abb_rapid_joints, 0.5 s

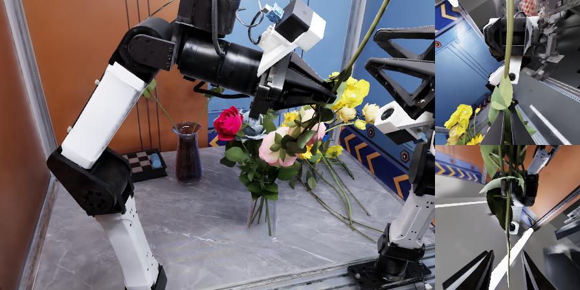R joints 148 107 125 71 74 63, -180 2 627, 51 81 28, -68 58 -45, 45. L joints -109 79 133 -68 6 31, -115 26 557, -40 -89 -24, -74 46 -48, 6. Camera -512 271 721, 85 -21 -48, -24 -97 0
T_ROB_R: MoveAbsJ [147.7,107.2,125.1,71.4,73.5,62.9], vmax, fine, tool0;
T_ROB_R: g_MoveTo 44.9;
T_ROB_L: MoveAbsJ [-109.2,78.9,133.0,-67.8,5.7,31.1], vmax, fine, tool0;
T_ROB_L: g_MoveTo 6.4;

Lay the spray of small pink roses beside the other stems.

T_ROB_R: MoveAbsJ [148.5,107.5,125.8,72.1,75.1,61.7], vmax, fine, tool0;
T_ROB_R: g_MoveTo 45.6;
T_ROB_L: MoveAbsJ [-109.6,79.0,133.5,-68.4,5.3,30.8], vmax, fine, tool0;
T_ROB_L: g_MoveTo 0.0;
